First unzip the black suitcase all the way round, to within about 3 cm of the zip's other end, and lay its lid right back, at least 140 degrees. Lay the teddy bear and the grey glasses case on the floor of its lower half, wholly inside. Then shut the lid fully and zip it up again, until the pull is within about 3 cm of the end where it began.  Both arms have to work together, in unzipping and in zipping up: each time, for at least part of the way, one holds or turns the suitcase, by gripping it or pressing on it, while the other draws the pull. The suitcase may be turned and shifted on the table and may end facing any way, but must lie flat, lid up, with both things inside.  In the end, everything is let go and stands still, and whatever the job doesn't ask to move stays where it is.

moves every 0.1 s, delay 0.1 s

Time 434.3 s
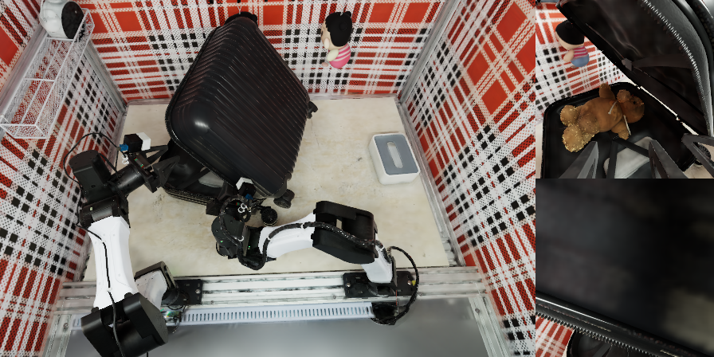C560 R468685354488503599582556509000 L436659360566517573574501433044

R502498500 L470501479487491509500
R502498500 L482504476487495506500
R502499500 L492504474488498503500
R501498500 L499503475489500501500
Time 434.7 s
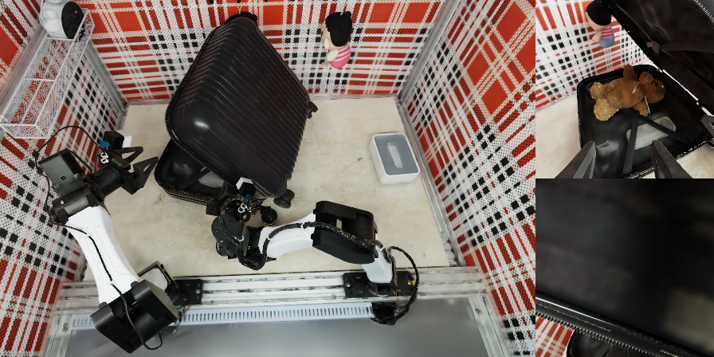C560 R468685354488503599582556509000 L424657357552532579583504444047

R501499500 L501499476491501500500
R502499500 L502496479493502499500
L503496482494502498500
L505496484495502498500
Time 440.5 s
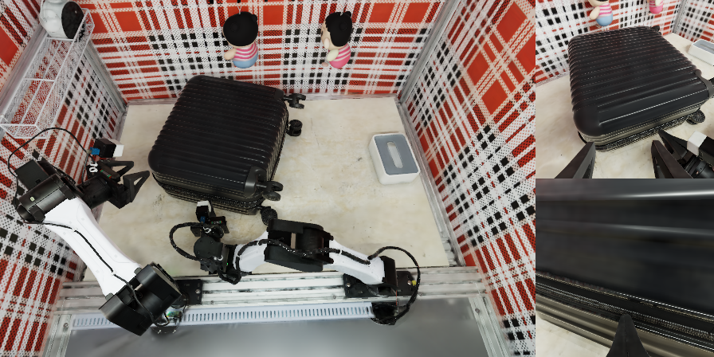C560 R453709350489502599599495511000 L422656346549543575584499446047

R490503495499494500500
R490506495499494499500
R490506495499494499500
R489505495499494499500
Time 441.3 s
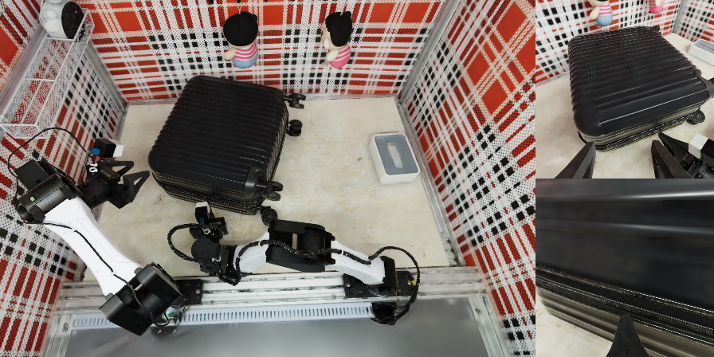C560 R452709349485503599599496515000 L422656346549543575584499446047

hold
hold
hold
hold
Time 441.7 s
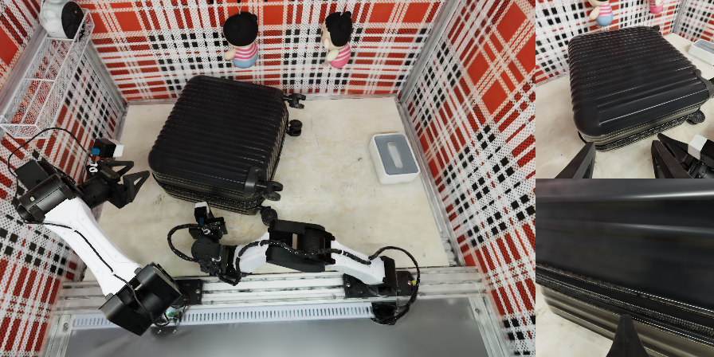C560 R451709349484503599599496516000 L422656346549543575584499446047

R496478494500497497508
R492455487500495494508
R492433492500492489512
R493419499501492485507
R500423516500492479511
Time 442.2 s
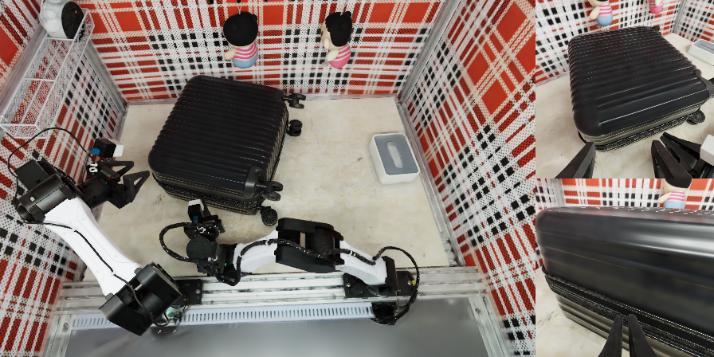C560 R449697346479504598597493521010 L422656346549543575584499446047

R503435528500493473508
R511451543498494467511
R518461554497496465507
R520474550496496467509
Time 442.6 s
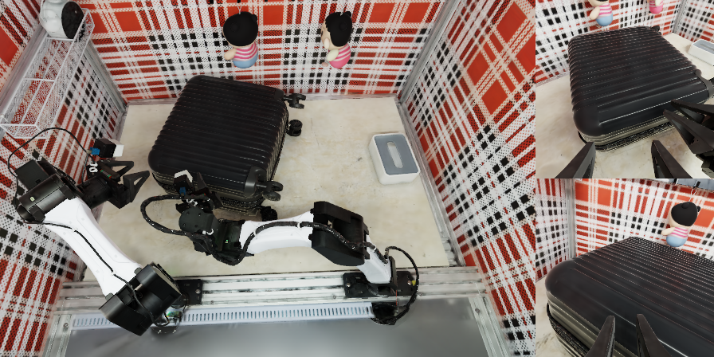C560 R450673354474507596593476527023 L422656346549543575584499446047

R521483543495496470506
R520489536495496473500
R514494524496496480500
R517492524495497482506
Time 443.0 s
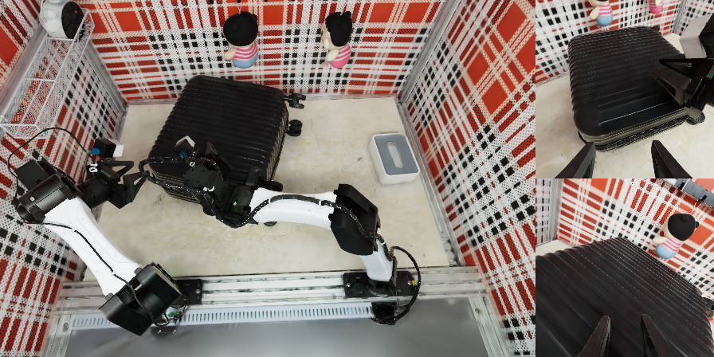C560 R456666370476518595584455530030 L422656346549543575584499446047

R521489527495497484506
R527483533495498484500
R525483528496499488500
R527485527496499488506
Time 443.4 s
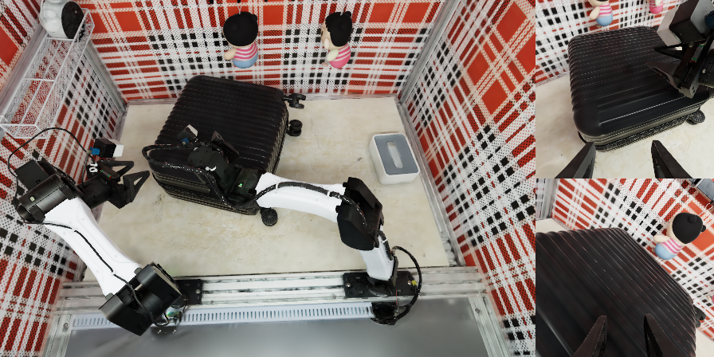C560 R461665379477526594575444534036 L422656346549543575584499446047

R528488526495498487506
R530489528493498485500
R525488522495498489500
R530489524494499489505
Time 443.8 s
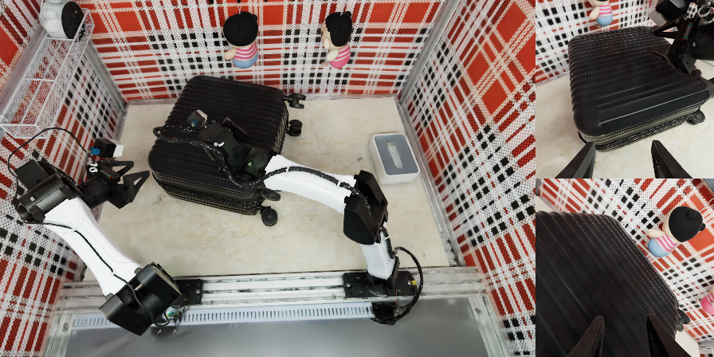C560 R468663388480534592568437538041 L422656346549543575584499446047

R532497523493498488505
R536498525492498486500
R527496518494498489500
R531496520493498490506
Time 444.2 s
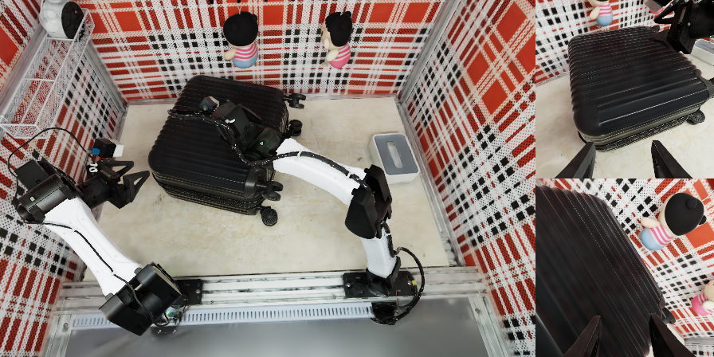C560 R478662396484542589561433542045 L422656346549543575584499446047

R533499520492498489506
R537502522490497488500
R529503517492498490500
R531509518491498490506
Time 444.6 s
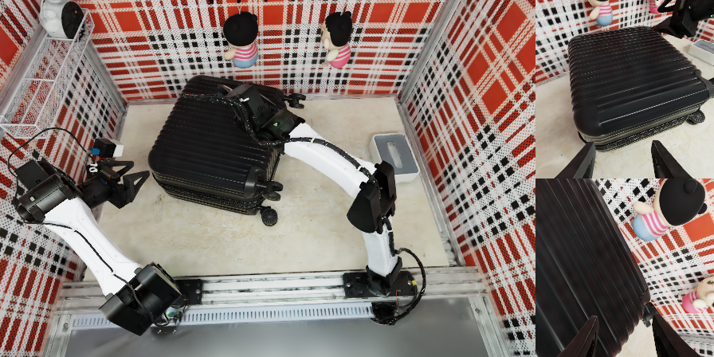C560 R488660404487549586556432547050 L422656346549543575584499446047

R531516518489497488506
R534519520487496487500
R527519517489496489500
R530526517488497489508
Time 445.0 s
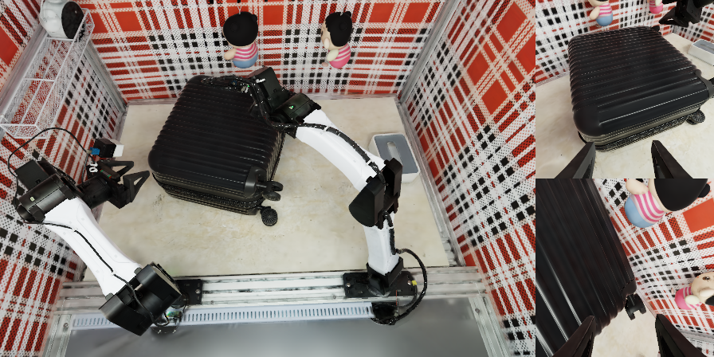C560 R498659409490556583551432552056 L422656346549543575584499446047

R530531516486495489508
R533532519485495489500
R524527515487495491500
R527530516487495491508
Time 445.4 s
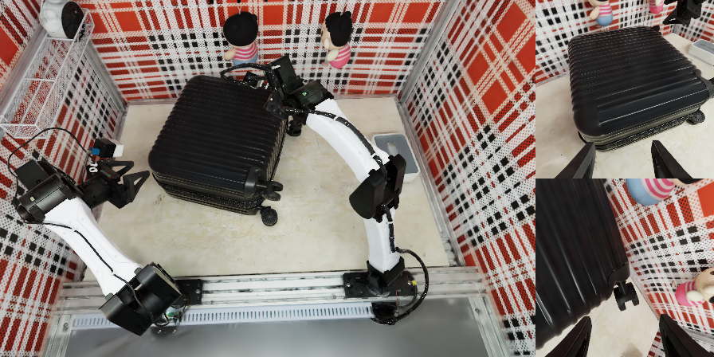C560 R508663415493564576545434560063 L422656346549543575584499446047

R526535516486493491508
R528540518484491491505
R520536514487492492500
R519540516487492492508
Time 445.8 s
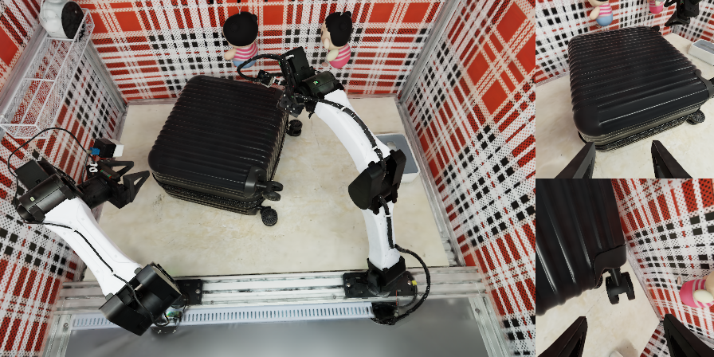C560 R517669421494572569538438568071 L422656346549543575584499446047

R516543516488490493507
R512542517489490494500
R507544517491491495500
R503538517494493497500
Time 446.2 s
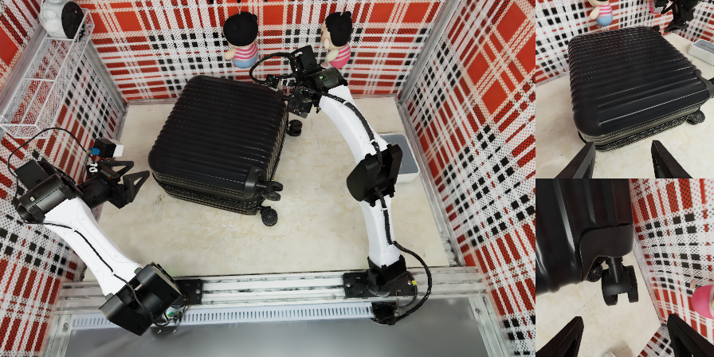C560 R523678426494578562531442576078 L422656346549543575584499446047

R500533516497495498500
R498524513499496499500
R499524513
R499526513
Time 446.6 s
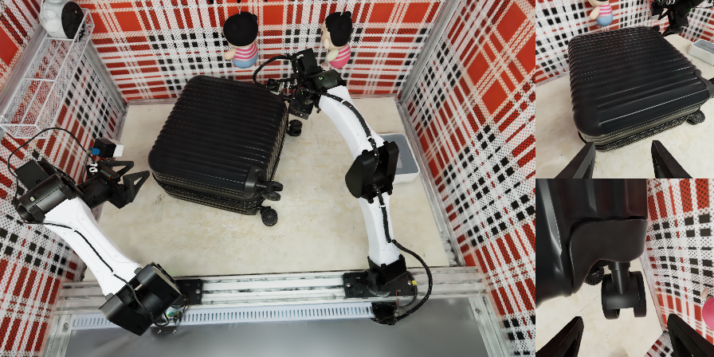C560 R523683429492579561527443578078 L422656346549543575584499446047

R500527513499499499500
R502529513
R503528512
R503525512
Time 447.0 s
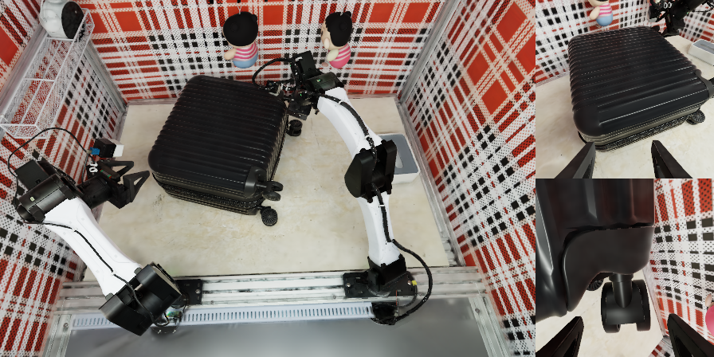C560 R522685431491579561526443577078 L422656346549543575584499446047

R502526512
R502527510498499499500
R502525508
R503522507
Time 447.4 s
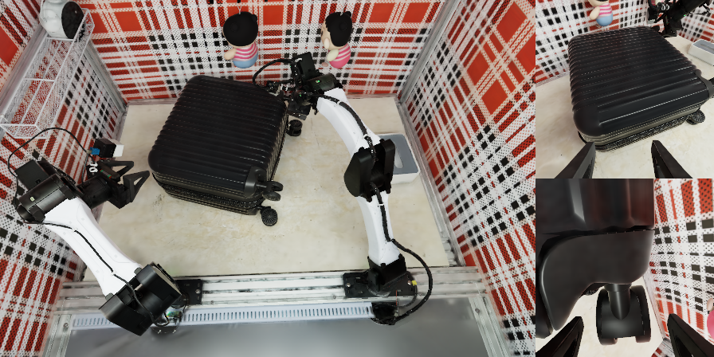C560 R522688433491578562527442577078 L422656346549543575584499446047

R503517506
R503516506
R503517505
R503517504
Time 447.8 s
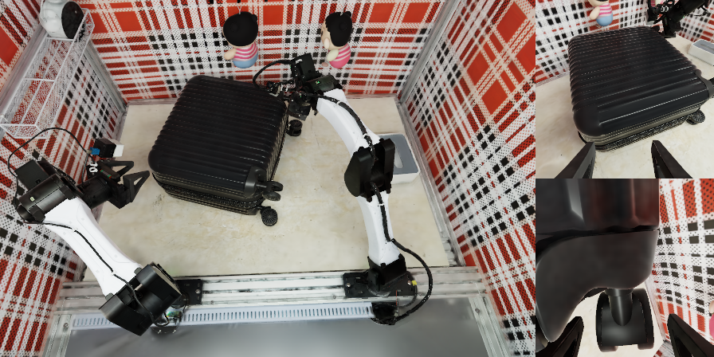C560 R522689433490578562526442577078 L422656346549543575584499446047

R502514502
R501508500
hold
R499498500
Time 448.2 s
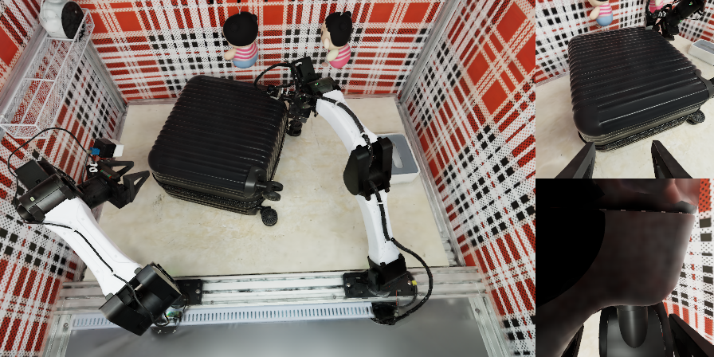C560 R523693434491579560526443578078 L422656346549543575584499446047

R499498500
R499498500
R500498500
R500498500
R500498500
hold
hold
R500498500
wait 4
R500498500
hold
hold
R500498500501500500460
R500498500501500500460
R500498500501501500460
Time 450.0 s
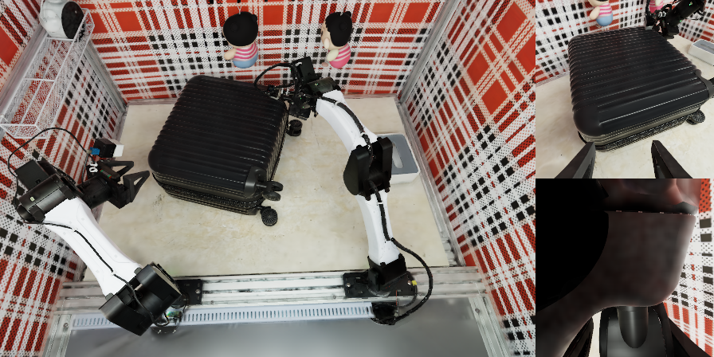C560 R523693435491579561525443578052 L422656346549543575584499446047

R501501497499501500460
R502501497499502500460
R502501497499502500460
R502501497
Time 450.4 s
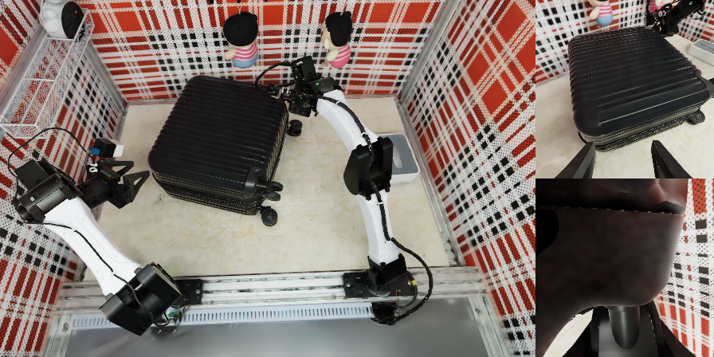C560 R523692435491578561525442578045 L422656346549543575584499446047

R501501497
R501501497
R501501497
R501501497
R501501497
R501501497
R501501497
R501501497
R512507488493505497490
R523514480488509494490
R533521473484512491490
R543528465479516488490
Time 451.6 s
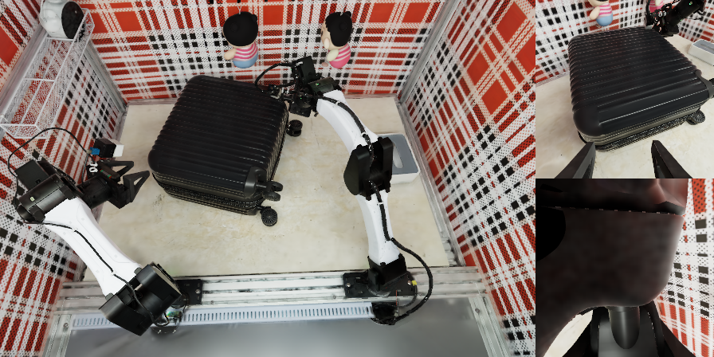C560 R523692435492579561525442578045 L422656346549543575584499446047

R542527452474517490490
R542524440469518491490
R539523441470516491490
R538522435468516492490
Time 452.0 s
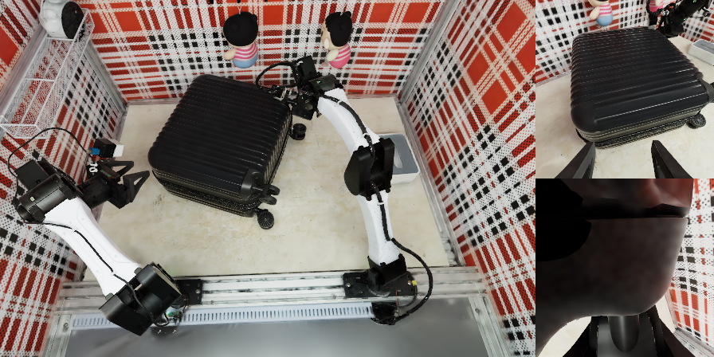C560 R527693429498584554533450580045 L422656346549543575584499446047

R535517430467516493490
R532516436469513493490
R531515432468514494490
R529513430469514494490
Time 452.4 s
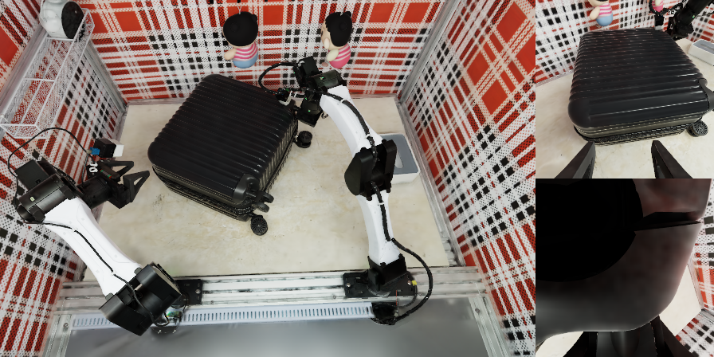C560 R531693419503592539543463583044 L422656346549543575584499446047

R526514440473511494490
R526515436475514496490
R526514433478517498490
R525512437481519499490
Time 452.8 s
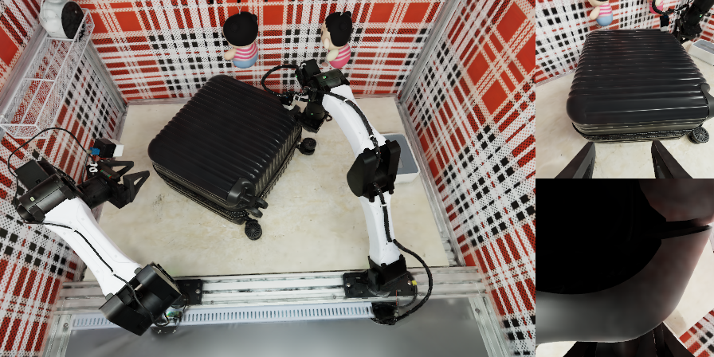C560 R534694410504595529551473581044 L422656346549543575584499446047

R522510444484520500490
R524509447487524501490
R518510456488523502490
R510510468493522505490
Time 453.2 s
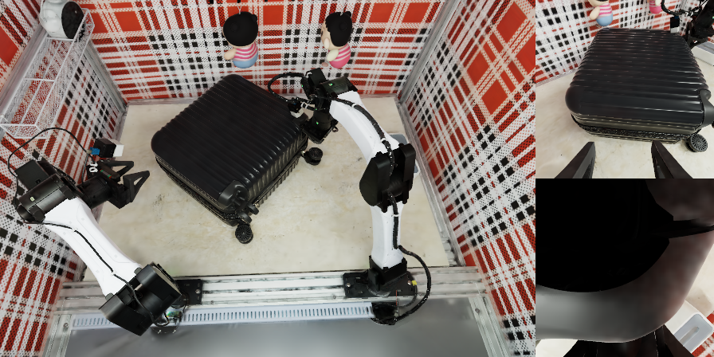C560 R538694399505597524563478575044 L422656346549543575584499446047

R506509471496524508490
R502507467496526510490
R498506466496526512490
R493503466496525514490
